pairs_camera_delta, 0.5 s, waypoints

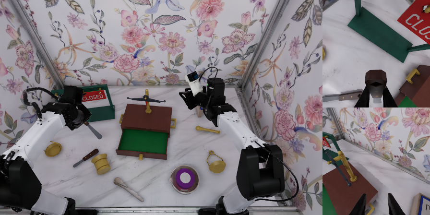R 103 -68 855, -58 -33 75, 79 -47 40, 32. L -359 51 859, -19 16 97, 72 -65 24, 20. Camera 865, 0 -64 -77

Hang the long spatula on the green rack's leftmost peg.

R: position x=+0 y=+0 z=-1 rotation rx=+0.0 ry=-0.7 rz=-0.2 grip=+1 | L: position x=-76 y=-37 z=+9 rotation rx=+17.7 ry=-2.7 rz=+21.4 grip=-20
